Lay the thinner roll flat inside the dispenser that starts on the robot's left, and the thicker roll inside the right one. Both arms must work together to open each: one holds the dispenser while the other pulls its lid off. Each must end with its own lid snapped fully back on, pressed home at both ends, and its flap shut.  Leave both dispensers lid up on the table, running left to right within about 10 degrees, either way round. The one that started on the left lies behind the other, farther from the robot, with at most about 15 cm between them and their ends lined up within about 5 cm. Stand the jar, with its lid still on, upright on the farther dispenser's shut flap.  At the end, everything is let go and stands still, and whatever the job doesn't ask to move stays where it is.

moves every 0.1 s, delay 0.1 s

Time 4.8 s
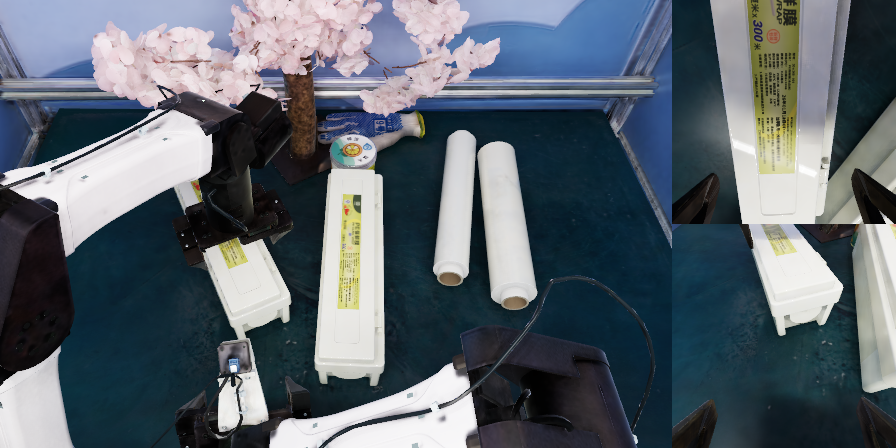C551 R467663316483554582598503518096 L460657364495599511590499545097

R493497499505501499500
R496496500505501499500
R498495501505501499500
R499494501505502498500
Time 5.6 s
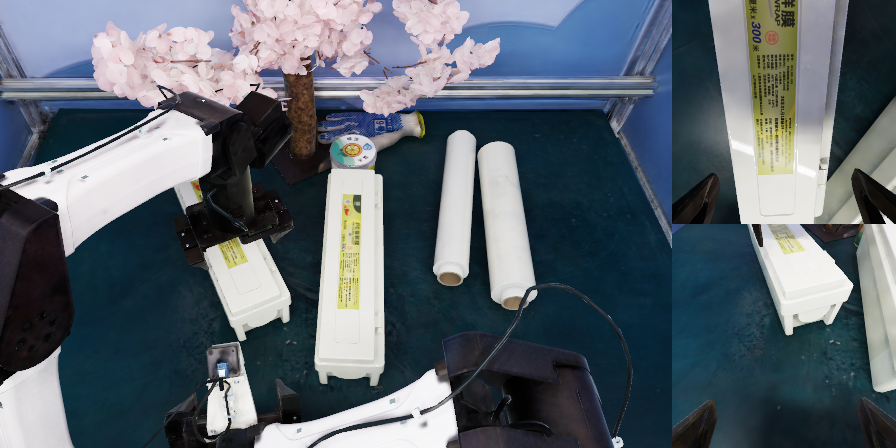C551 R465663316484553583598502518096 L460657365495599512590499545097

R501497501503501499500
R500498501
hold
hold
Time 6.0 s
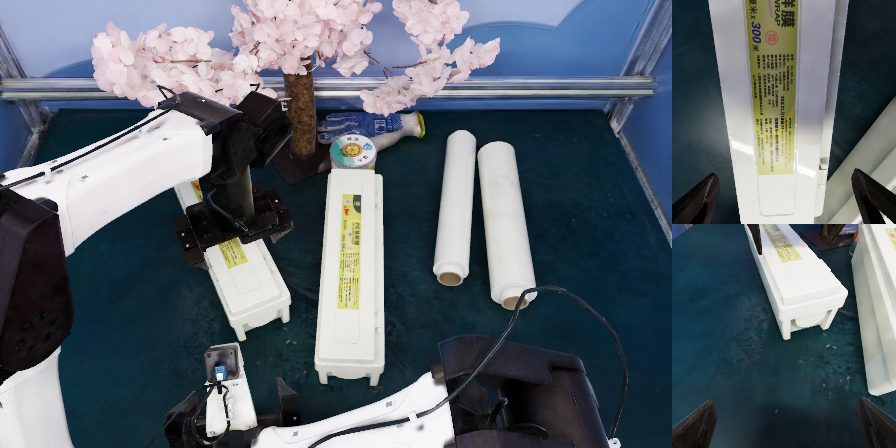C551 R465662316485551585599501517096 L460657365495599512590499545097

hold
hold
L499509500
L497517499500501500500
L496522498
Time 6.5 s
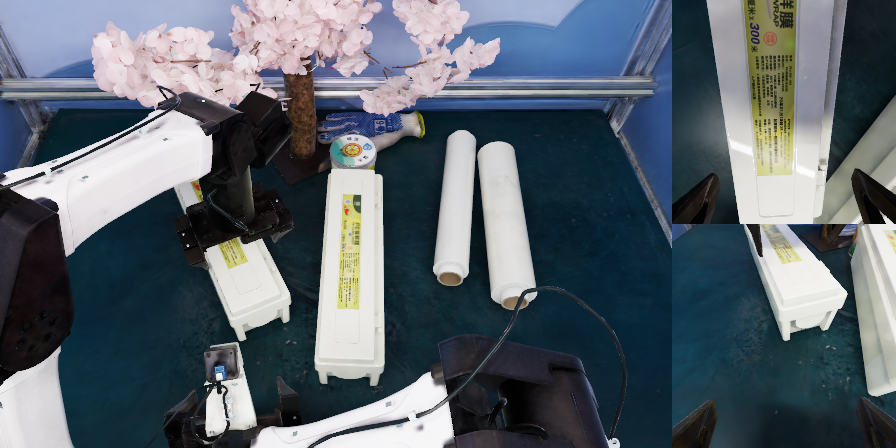C551 R465662316485550585599501517096 L460659365496599512590499545097

L498520498
L501515501500502500500
L501513502
L500513501
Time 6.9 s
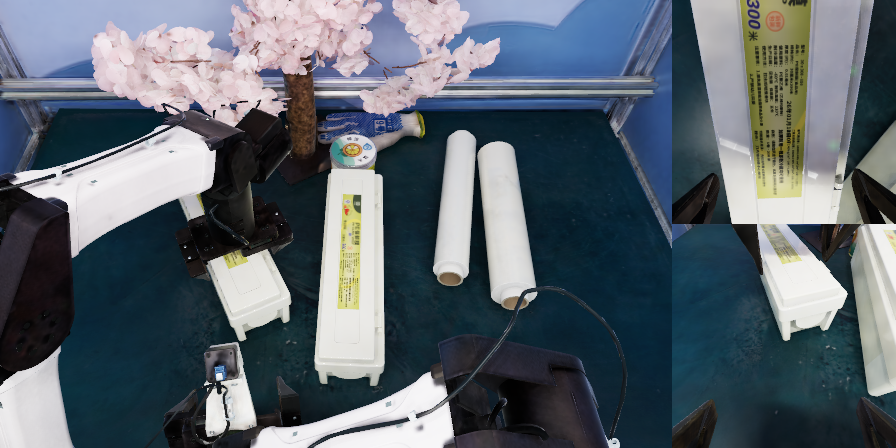C551 R465662316485550585599501517096 L460663364496599512590499544097

L499516498
L499516498
L499517498
L499515498
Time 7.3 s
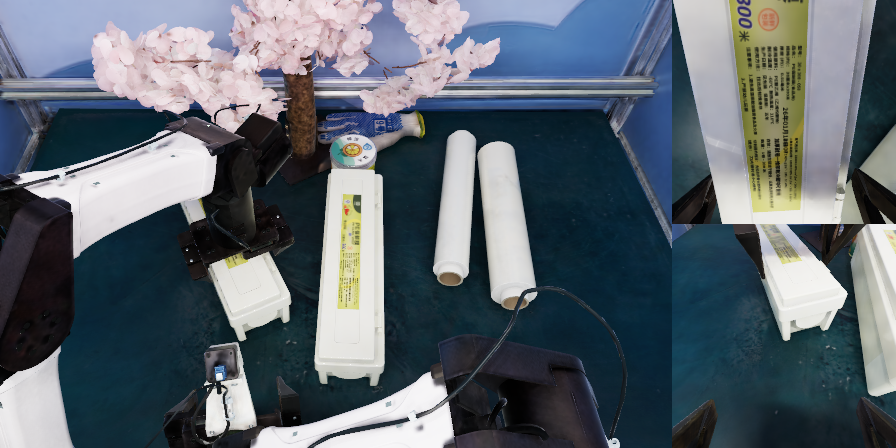C551 R465662316485550585599501517096 L460665364496599513590498544097

L499513498
L499512497497501501500
L499511497497501502500
L498511497497501502500
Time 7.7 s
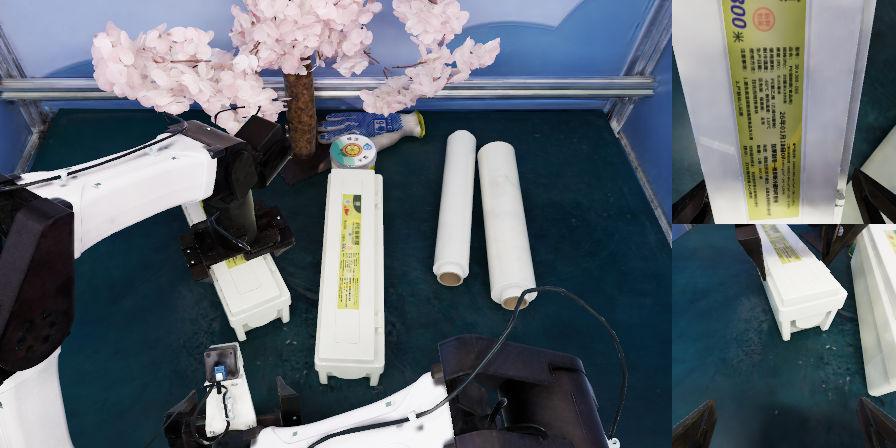C551 R465662316485550585599501517096 L461666365497599513590497544097

L498511497497501502500
L498510497497501502500
L498507497
L499503499
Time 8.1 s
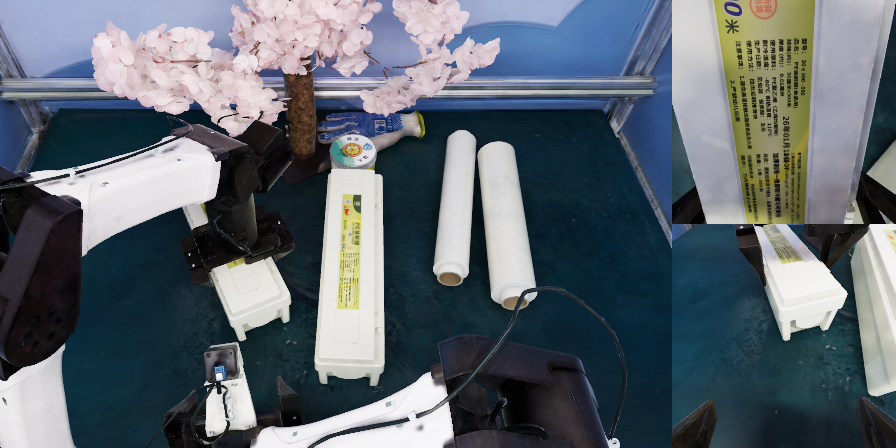C551 R465662316485550585599501517096 L460669364495599511590500543097

hold
hold
hold
L500499500500500500460
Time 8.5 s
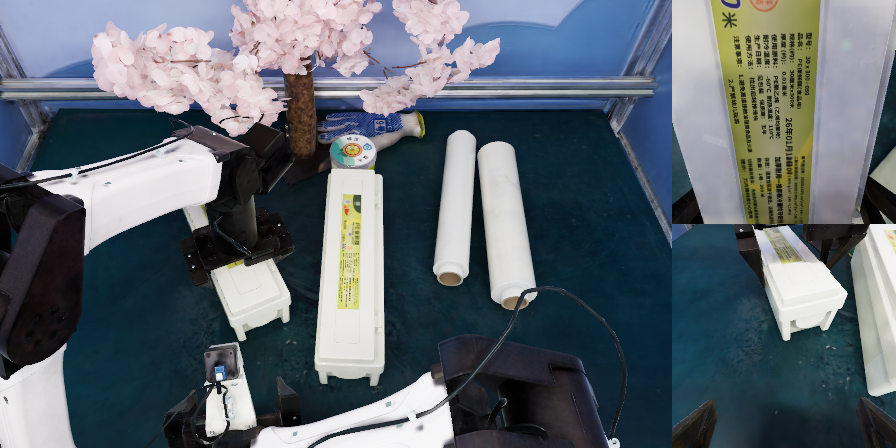C551 R465662316485550585599501517096 L460669364495599510590500543097

L500499500500500500460
L500499500500500500460
L500499500500500500460
L500499500500500500460
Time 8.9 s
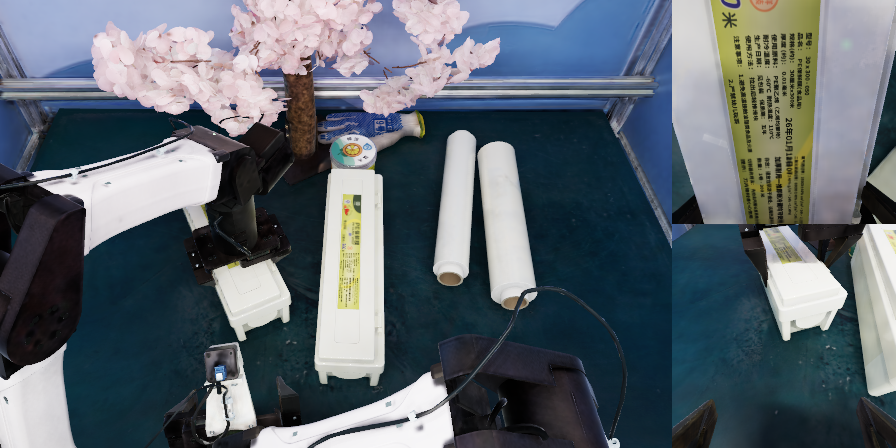C551 R465662316485550585599501517096 L460669364495599510590500543086

R498511506501499500500 L500494489501506500490
R496521513502499501500 L501489478501513500490
R498530518503499500500 L498490470501516500490
R501532520504499498500 L499490469500516500490
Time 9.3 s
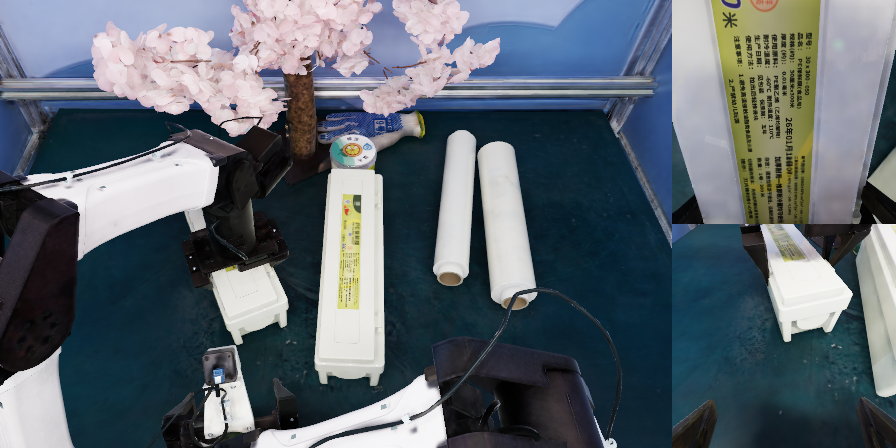C551 R464666317483550585598501519096 L459669359495599510593501536086

R501525520504500498500 L500491474501514499490
R500512515503500500500 L501491485502509498490
R499503510503500501500 L502492487502508498490
R501499507 L502493489502508498490
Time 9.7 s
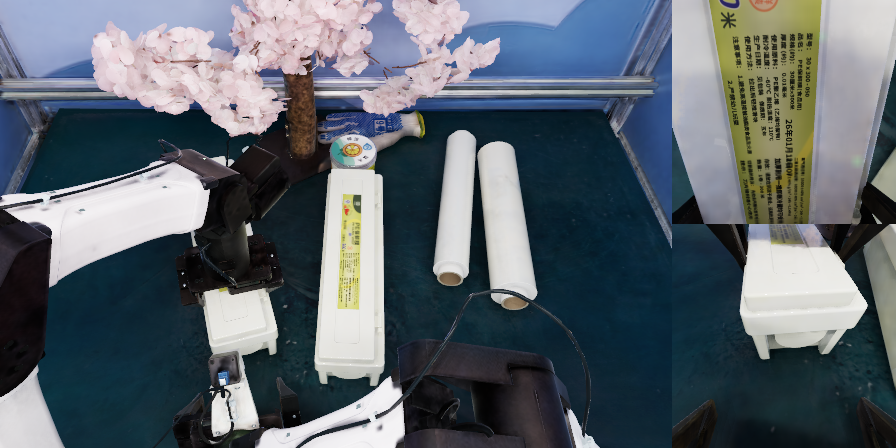C551 R463673320483549586598499520096 L459669353495599509597502526086

R503499506 L502493487503508498490
R505500506 L502493488502507498490
R506500506 L502494489502506498490
R506500506 L502494493502505498490
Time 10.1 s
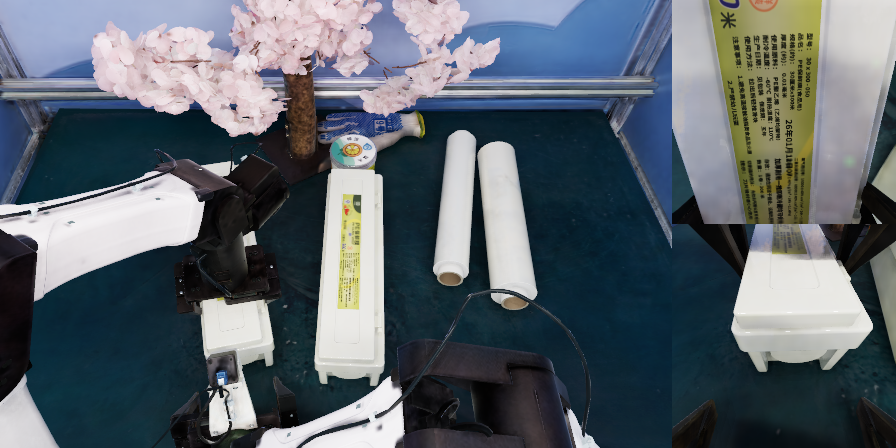C551 R463673321483549586598500520096 L459669349496599510598502520086

R504498505 L501497495502504498490
R502497503 L501499496502503499490
R500496501 L501500497502502499490
R500497500 L501500497
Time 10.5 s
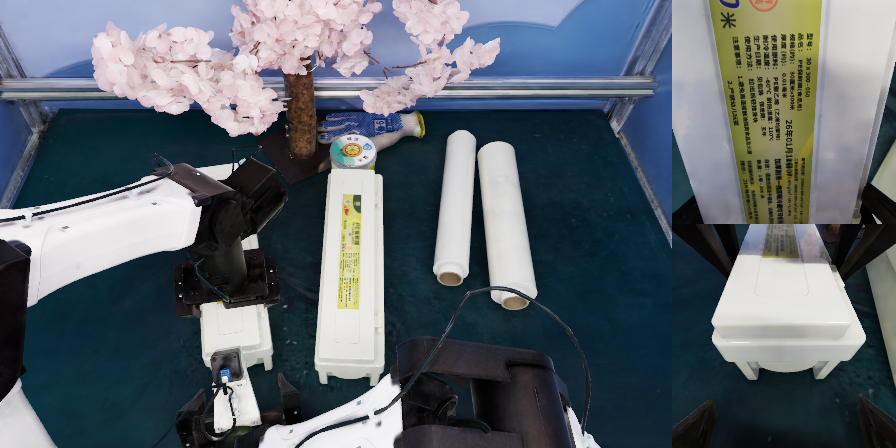C551 R464674322484548586598499519096 L459669348497599510598501518086

L501500498
L500500498
L500500498
L500500498
L500500498
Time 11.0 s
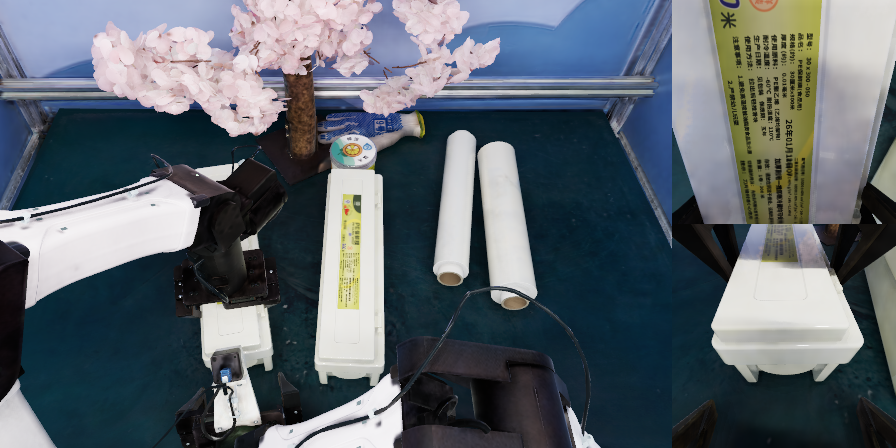C551 R464673322484547587598499519096 L459669348498599510598500518086

hold
hold
hold
hold
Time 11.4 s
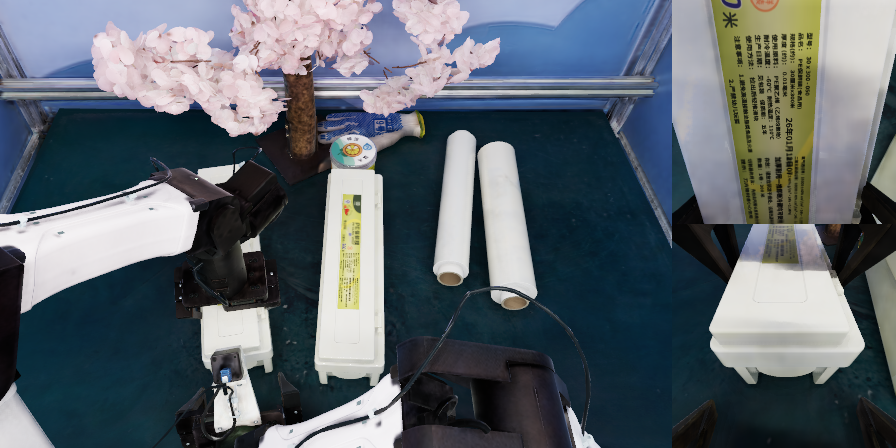C551 R464673322484547587598498519096 L459669348498599511599500517086

hold
R497500510502500502500
R495502517505500503500
R494503522506500503500
R495503518506500503500
R495505515505500502500
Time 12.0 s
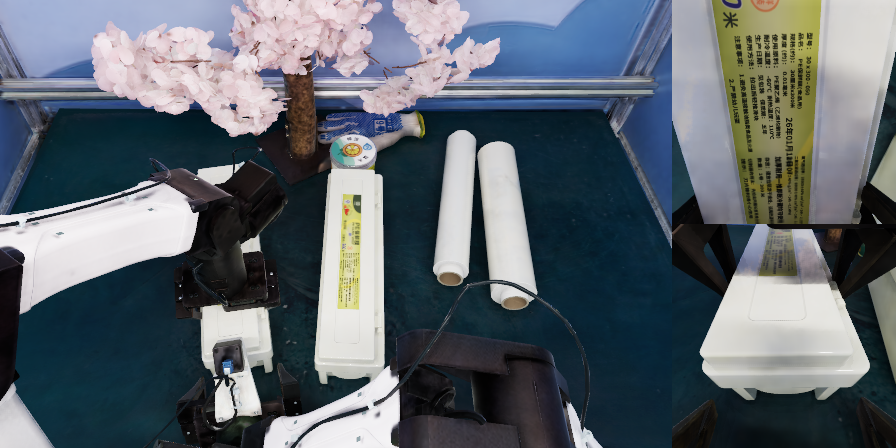C551 R463672327483543589598501518096 L459669348498599512599500517086

R496509512504499500500
R497511512504500499500
R499512512503500499500
R499512511503500499500
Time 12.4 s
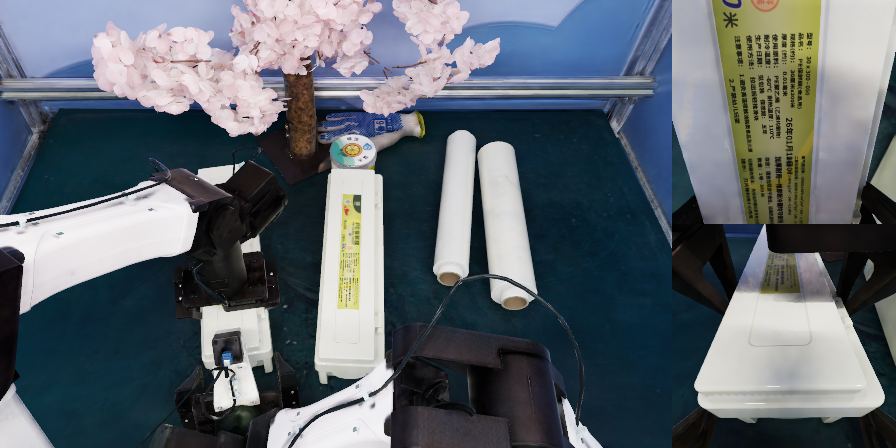C551 R462673330482540590598502518096 L459669348498599512599500517086

R499512510503500499500
R499512510503500499500
R500511509
R500510506
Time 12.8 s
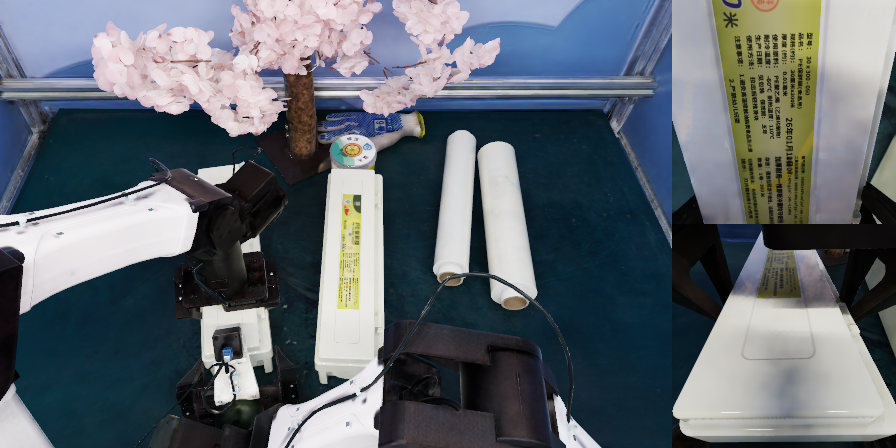C551 R462674332482538591598501518096 L459669348498599512599500517086

R500509504
R500509502
R500510501
R501510501
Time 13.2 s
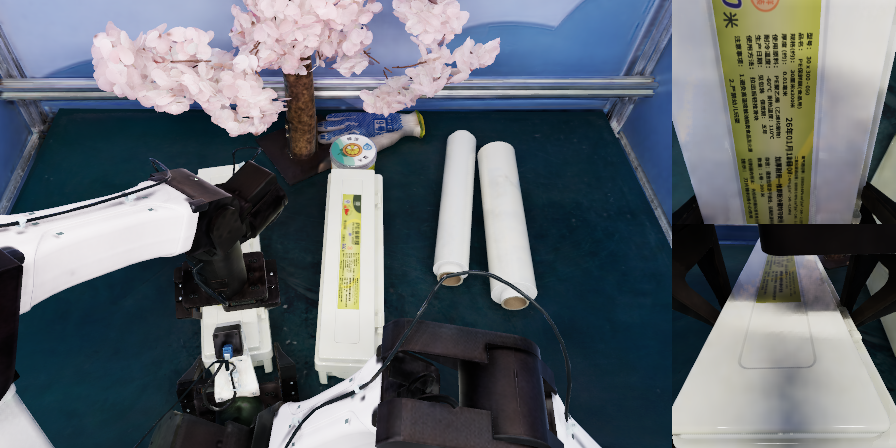C551 R462674333482537591598501519096 L459669348498599512599500517086

R501509501
R501505501
hold
hold
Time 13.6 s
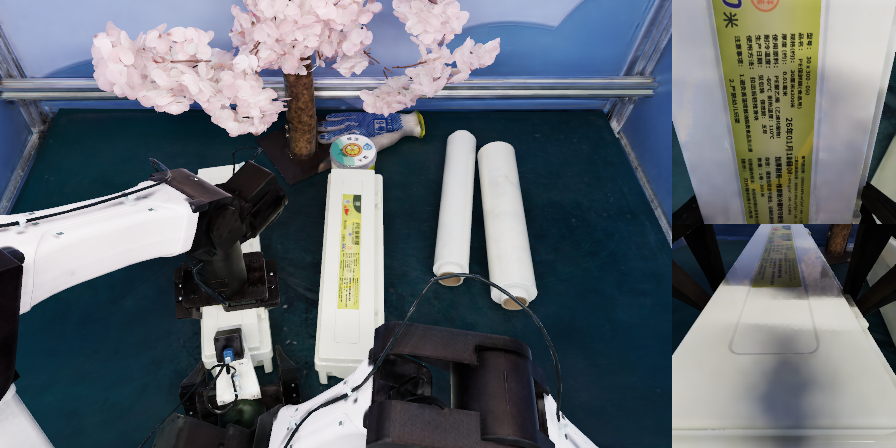C551 R462676334483537591598500519096 L459669348498599512599500517086

hold
hold
R500500500500500500460
R500500500500500500460
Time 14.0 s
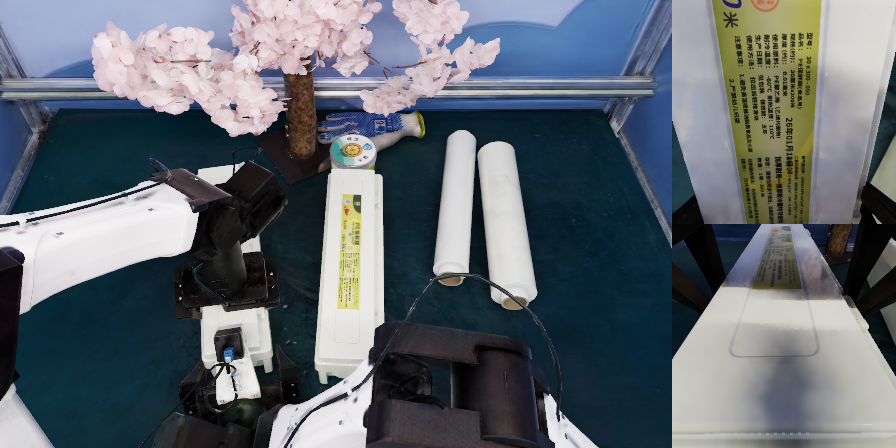C551 R462676334483537591598500519083 L459669348498599512599500517086

R500500500500500500460
R500500500500500500460
R500500500500500500460
R504515497497498495490
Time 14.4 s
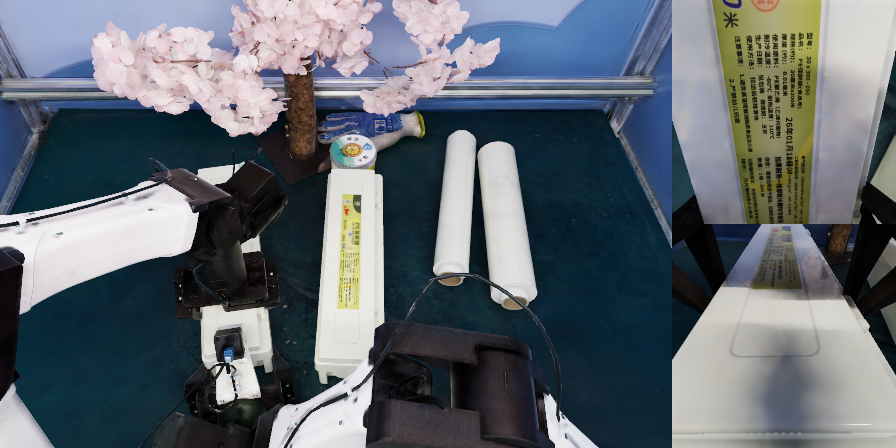C551 R462676334483537591598500519083 L459669348498599512599500517086

R508529493493496491490
R509533492492495489490
R509533493492495489490 L499493498496500500490
R509532493492495489490 L498487496493500500490
R509532493492495489490 L499481496491501499490
R509532493492495489490 L500475496489501498490
R509532493492496489490 L502471498489501497490
R509532493492496489490 L502471499490501497490
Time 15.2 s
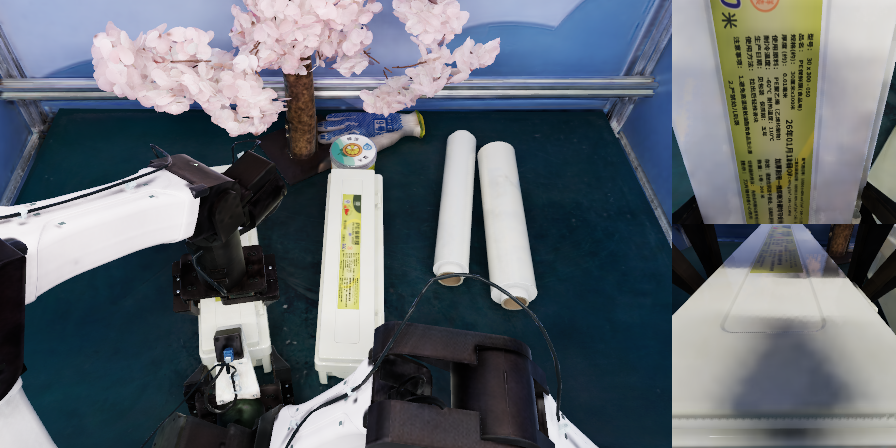C551 R462676334482536591598501519083 L459665348499600504598501517086

R509532493492496490490 L502479504494501498490
R509532493492496490490 L502486508497501498490
R507524495494497493490 L503493507501501498490
R505517496496498495490 L504498506504500498490
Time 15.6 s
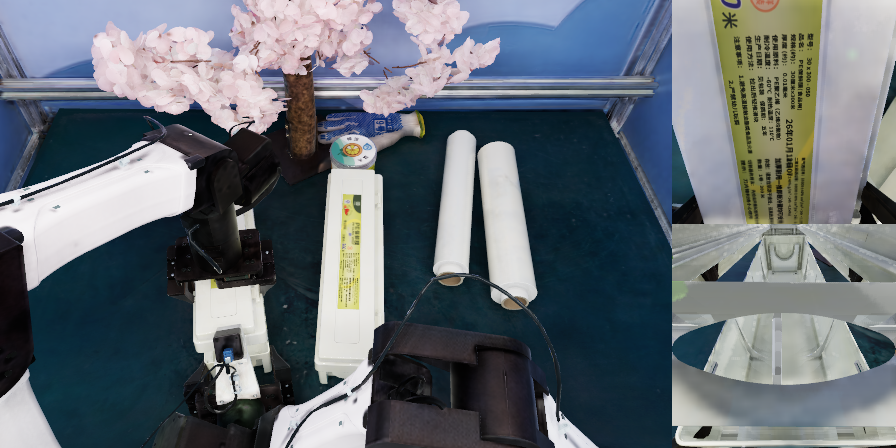C551 R462676334482536591598500519083 L458660349498600500599502517086

R504512497497499496490 L505500505506500498490
R504509498498499497490 L505500506507500498490
R503505499499500498490 L505498507508500498490
R502503499499500499490 L505495508508499498490
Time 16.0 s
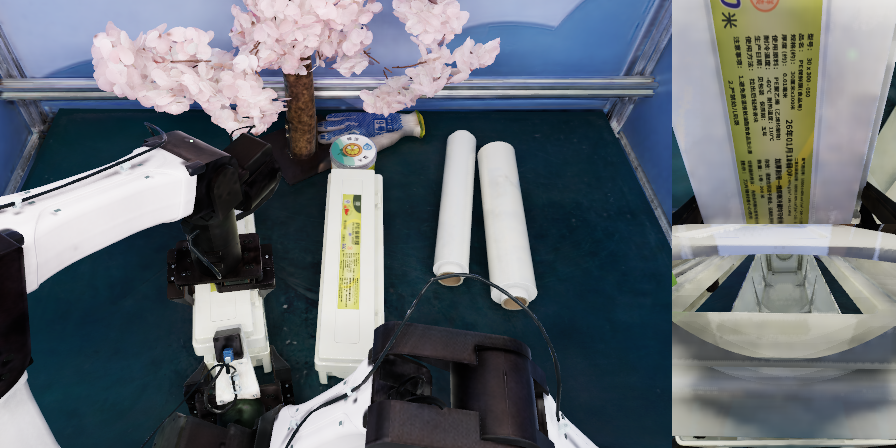C551 R462676334482536591598500519083 L458662348497600501599503516086

R501500500500501500490 L505494509508499497490
L505492509507498497490
L505494508511498498490
L506496507514498498490
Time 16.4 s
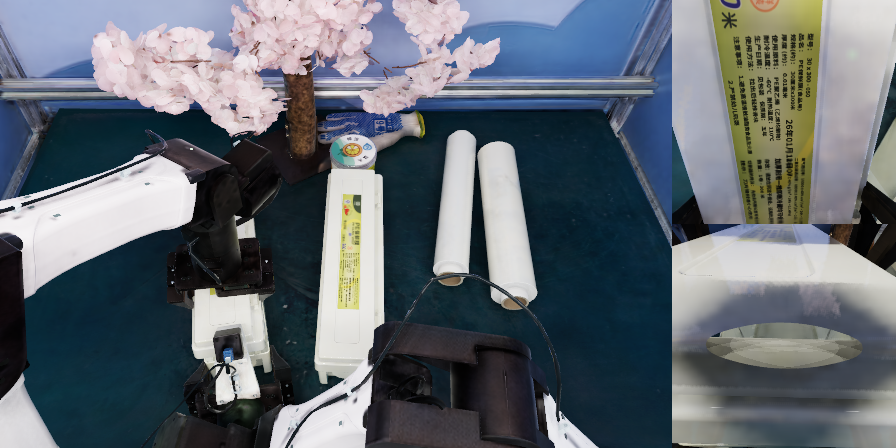C551 R462676334482536591598500519083 L457664348496600504599503515086

L505496506515498499490
L507493509513498497490
L508491512510498496490
L508490513508498496490
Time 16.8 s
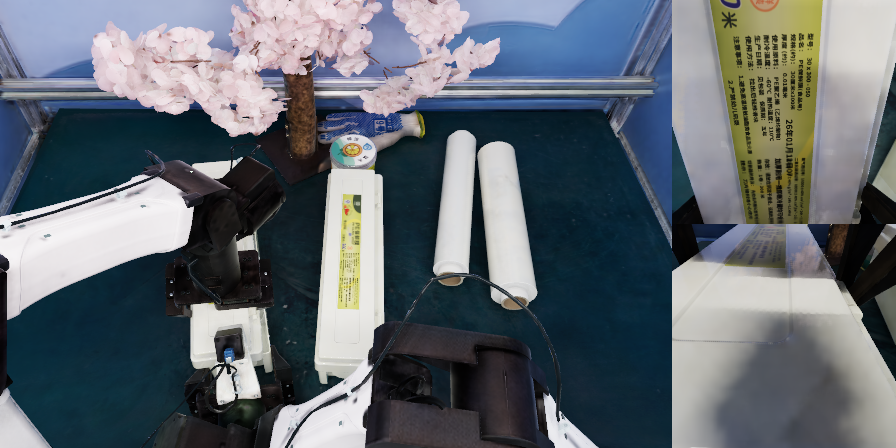C551 R462676334483536592598500519083 L457665346494599511599504515086

L508489512507499496490
L508489511507499496490
L507490511507499496490
L507490510506499497490
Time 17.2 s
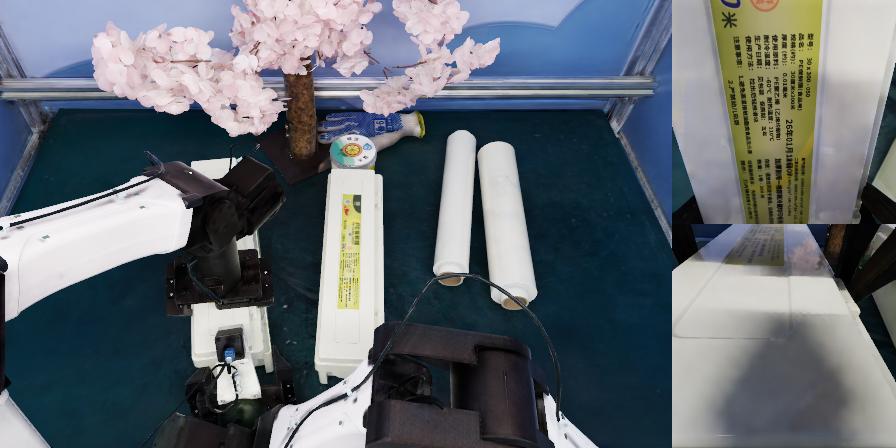C551 R462676334483536592598500518083 L457665347495599513599503516086

L505492507504500497490
L504495504
L503496503
L503496502
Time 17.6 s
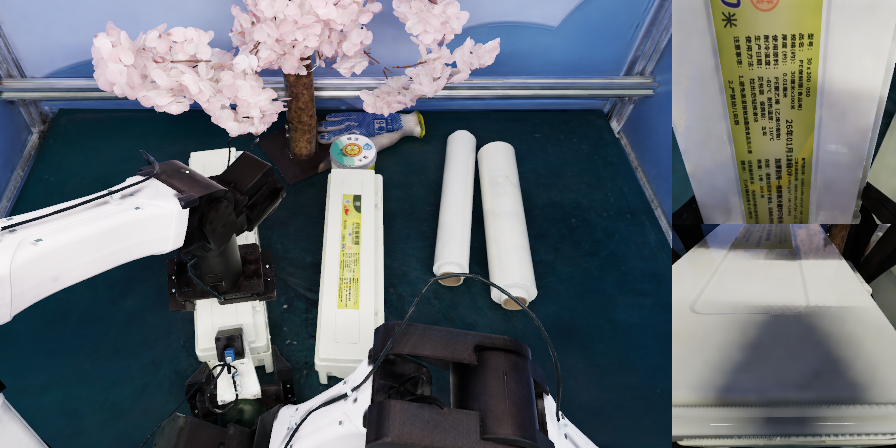C551 R462676334483536592598500518083 L458664349496599516599501517086

L502497502
L502498501
hold
hold
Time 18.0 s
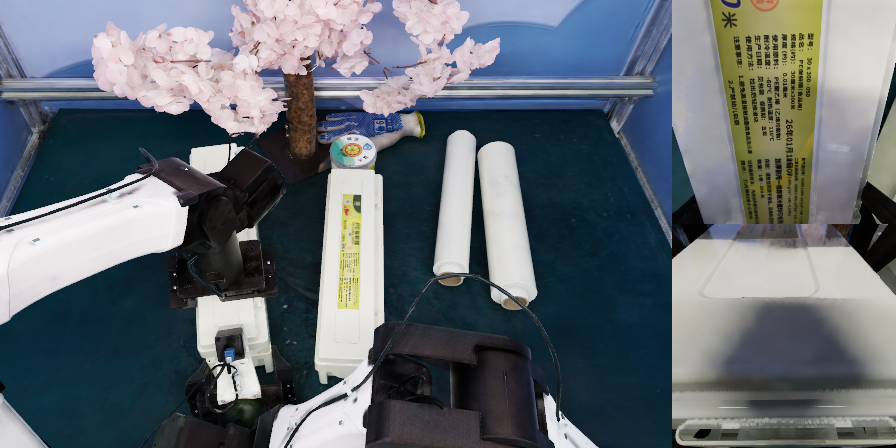C551 R462676334483536592598500518083 L458663349497598517599500517086

hold
R499500500500499500514
R499500500500499500514
R499500500500499500513
hold
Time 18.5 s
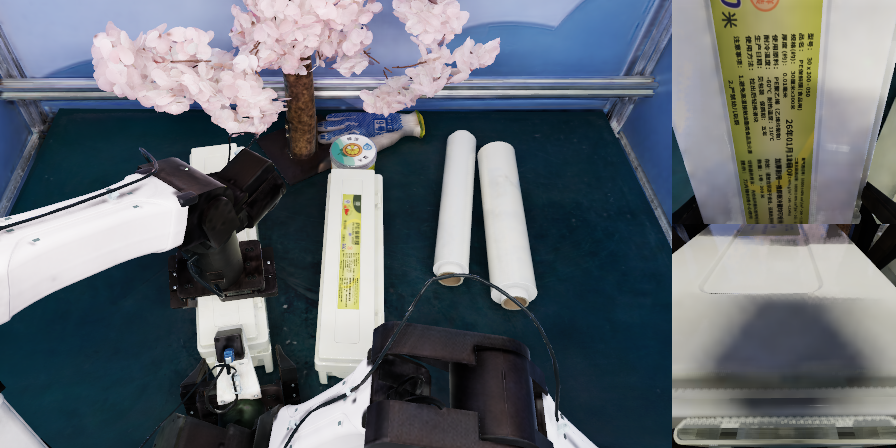C551 R462676334483536592598499518096 L458663349497598517599500517086

hold
hold
R509497488496502498500
R519494476492504495500
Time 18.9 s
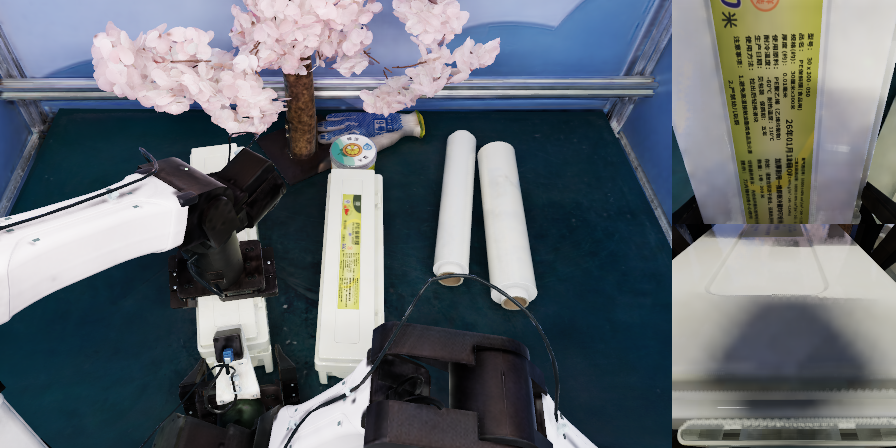C551 R462676334483537592598499518096 L459663349497598517599500517086

R520493476492504495500
R516476470492503496500
R513464468493503498500
R510466475494503499500
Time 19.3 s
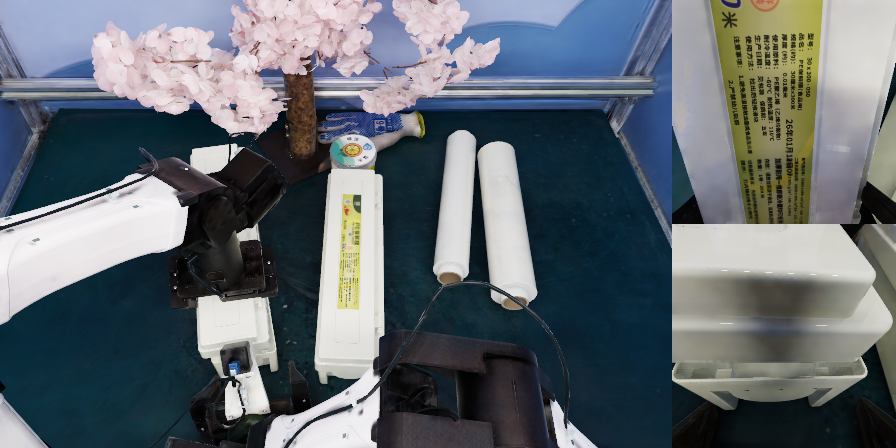C551 R467677327489543589599493516096 L459663349497598517599500517086

R514452480494503499500 L494479496496505500490
R520442485493503498500 L488458492492510499490
R522440495492503499500 L475461490493510499490
R521444502493503501500 L459477486494507501490
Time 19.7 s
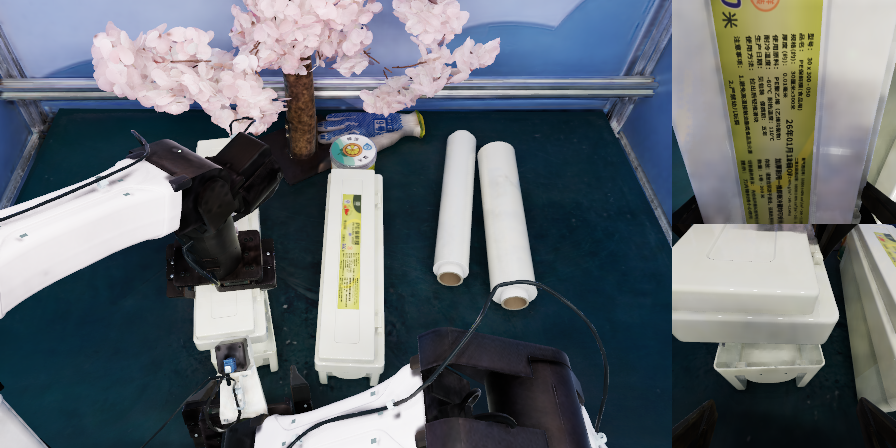C551 R470662322491549587599493514096 L458652351502599517599496511086

R523455508493503501500 L449498480493505503490
R520472508494502499500 L460509480492505504490
R525483516494503498478 L463512483493505503490
R529489522494503497478 L463511487495505502490
